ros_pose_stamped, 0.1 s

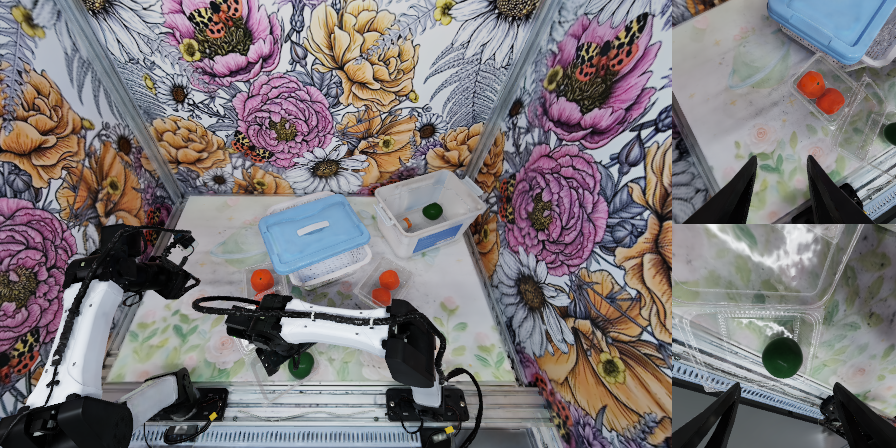R 100 30 118, 11 -7 -99, 56 -82 12, 93. L 247 305 209, 45 -27 -85, -51 -86 0, 51. Camera -123 -68 867, 64 -1 -76, 0 -100 1
right_pose: {position: {x: 0.0998, y: 0.0298, z: 0.1183}, orientation: {x: 0.953, y: 0.297, z: 0.040, w: 0.049}}
right_gripper: {position: 0.0927}
left_pose: {position: {x: 0.2470, y: 0.3052, z: 0.2088}, orientation: {x: 0.928, y: -0.253, z: 0.263, w: 0.072}}
left_gripper: {position: 0.0514}

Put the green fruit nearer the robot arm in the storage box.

right_pose: {position: {x: 0.0818, y: 0.0307, z: 0.1149}, orientation: {x: 0.950, y: 0.294, z: 0.026, w: 0.100}}
right_gripper: {position: 0.0930}
left_pose: {position: {x: 0.2469, y: 0.3053, z: 0.2086}, orientation: {x: 0.928, y: -0.253, z: 0.263, w: 0.072}}
left_gripper: {position: 0.0515}
